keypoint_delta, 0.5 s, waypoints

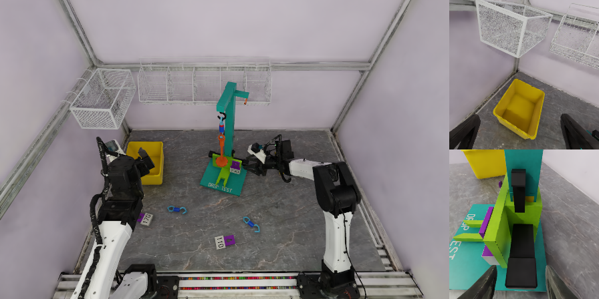R 111 805 579, -87 42 27, 30 -1 95, 52. L -317 573 431, -40 27 88, 88 -16 45, 93. Camera 877, 1 77 63, 100 -1 0

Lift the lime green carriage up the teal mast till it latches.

R500487500511500534490500465
